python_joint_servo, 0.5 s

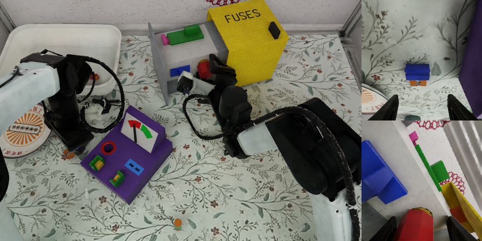R joints 27 130 60 68 12 -60, 514 -71 111, 96 29 -1, 14 -47 87, 63. L joints -8 114 84 -73 -9 35, 317 281 54, -18 18 -97, -71 -70 0, 61. Camera 15 5 708, 49 -1 -87, -1 -100 0
right.servo_j([0.477, 2.266, 1.041, 1.180, 0.205, -1.042])
right.gripper.move(0.063)
left.servo_j([-0.139, 1.998, 1.464, -1.266, -0.151, 0.605])
left.gripper.move(0.061)

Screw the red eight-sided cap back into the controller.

right.servo_j([0.484, 2.273, 1.015, 1.217, 0.222, -1.133])
right.gripper.move(0.064)
left.gripper.move(0.062)
